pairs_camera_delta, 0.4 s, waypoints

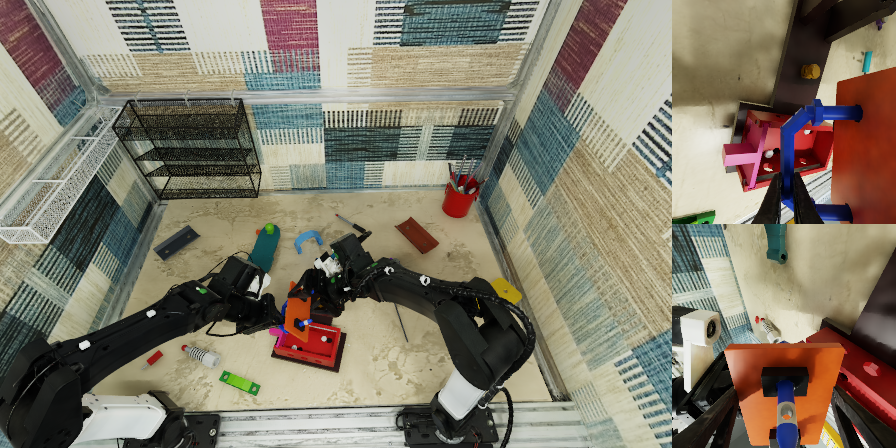R -80 189 814, -81 43 40, 58 60 55, 76. L -137 234 807, 55 42 72, 82 -40 -40, 9. Camera 881, -2 -63 -77

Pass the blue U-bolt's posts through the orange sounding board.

R: position x=-14 y=+5 z=+6 rotation rx=+0.1 ry=-0.4 rz=+0.2 grip=-42 | L: position x=+0 y=-1 z=+0 rotation rx=+0.1 ry=+0.0 rz=+0.0 grip=-9
